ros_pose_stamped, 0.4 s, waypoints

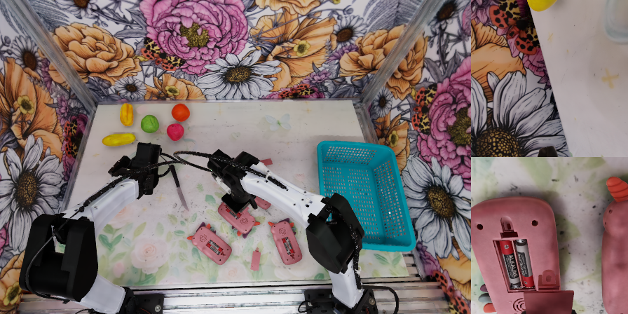R 279 -26 68, -3 -3 -100, 69 -72 0, 23. L 390 371 110, 42 76 -50, -27 -42 -86, 0. Camera 31 6 843, 48 -2 -88, -3 -100 1
right_pose: {position: {x: 0.2794, y: -0.0261, z: 0.0684}, orientation: {x: 0.928, y: 0.372, z: -0.021, w: 0.009}}
right_gripper: {position: 0.0231}
left_pose: {position: {x: 0.3900, y: 0.3707, z: 0.1102}, orientation: {x: -0.836, y: 0.231, z: -0.116, w: 0.485}}
left_gripper: {position: 0.0000}

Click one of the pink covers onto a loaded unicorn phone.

right_pose: {position: {x: 0.2693, y: -0.0060, z: 0.0730}, orientation: {x: 0.923, y: 0.386, z: -0.009, w: 0.003}}
right_gripper: {position: 0.0000}
left_pose: {position: {x: 0.3901, y: 0.3707, z: 0.1102}, orientation: {x: -0.836, y: 0.231, z: -0.115, w: 0.485}}
